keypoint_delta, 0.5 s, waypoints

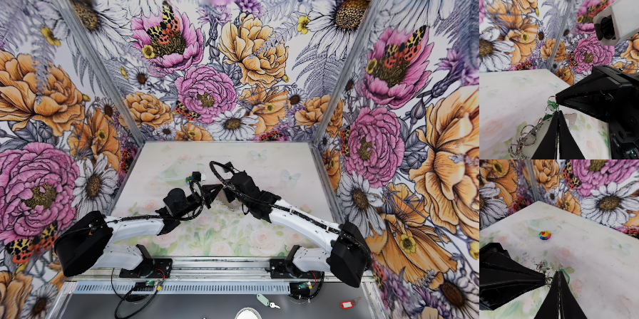R -55 650 428, -51 48 71, 81 0 58, 1. L -86 663 413, 81 3 58, 54 -38 -75, 2. Camera 875, 0 76 65, 100 0 0

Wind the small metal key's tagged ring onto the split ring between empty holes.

R517543487486409525479408519 L500500498498508504502491499
